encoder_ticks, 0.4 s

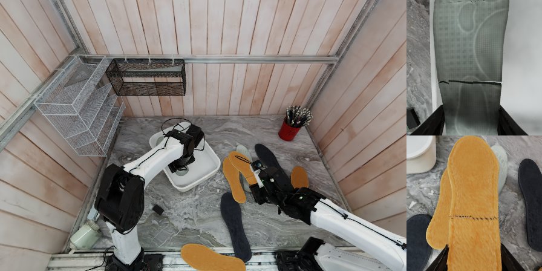R joints 38 63 37 -27 16 8, 252 -165 109, 61 15 -78, 37 -92 12, 57. L joints -31 108 89 -64 -20 -62, 356 163 110, 26 24 -93, 55 -83 -6, 60. Camera -51 61 801, 63 -1 -77, -2 -100 0
2477,2761,2465,1736,2227,2143,57,1699,3280,3057,1323,1819,1346,60

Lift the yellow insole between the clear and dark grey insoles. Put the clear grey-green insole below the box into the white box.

2550,2762,2479,1879,2285,2032,16,1727,3326,3007,1422,1912,1374,19
